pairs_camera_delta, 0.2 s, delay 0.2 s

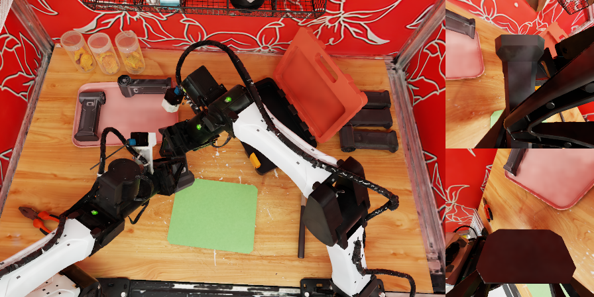R -112 -2 766, -65 39 65, 61 -26 75, 73. L -110 34 778, 56 -44 70, 79 2 -62, 30. Camera 852, 2 -41 -91

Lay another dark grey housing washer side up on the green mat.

R: position x=+0 y=-3 z=-1 rotation rx=+0.5 ry=+0.2 rz=+0.8 grip=+1 | L: grip=-30
